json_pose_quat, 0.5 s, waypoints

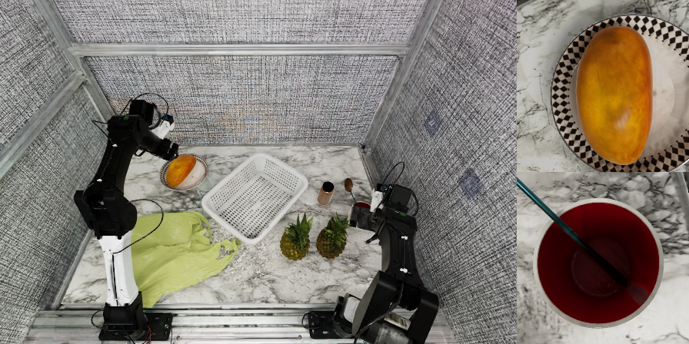R 282 -424 120, 51 -13 -85, -26 -97 -1, 93. L 530 289 203, 45 -6 -89, -35 -93 -12, 92. Camera -125 -58 868, 64 0 -77, -1 -100 0
{"right": {"position": [0.282, -0.424, 0.120], "rotation": [0.031, 0.954, -0.127, 0.269], "gripper": 0.093}, "left": {"position": [0.530, 0.289, 0.203], "rotation": [0.015, -0.953, 0.190, -0.234], "gripper": 0.092}}

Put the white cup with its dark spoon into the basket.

{"right": {"position": [0.339, -0.436, 0.061], "rotation": [0.037, 0.956, -0.125, 0.262]}, "left": {"gripper": 0.093}}
